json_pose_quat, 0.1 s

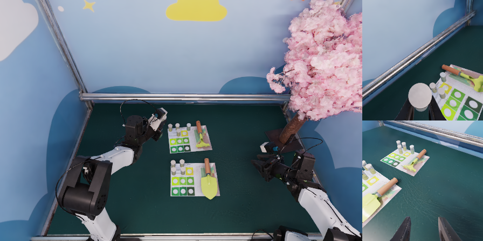R 301 -259 140, 72 52 -46, 58 -81 0, 37. L 467 137 193, 81 -54 -24, -59 -75 -30, 20. Camera -129 64 895, 65 -1 -76, 0 -100 1
{"right": {"position": [0.301, -0.259, 0.140], "rotation": [0.158, -0.814, -0.263, -0.493], "gripper": 0.037}, "left": {"position": [0.467, 0.137, 0.193], "rotation": [0.087, 0.708, -0.342, 0.612], "gripper": 0.020}}

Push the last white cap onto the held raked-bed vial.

{"right": {"rotation": [0.159, -0.814, -0.263, -0.492], "gripper": 0.038}, "left": {"position": [0.494, 0.124, 0.128], "rotation": [0.155, 0.797, -0.233, 0.535], "gripper": 0.006}}
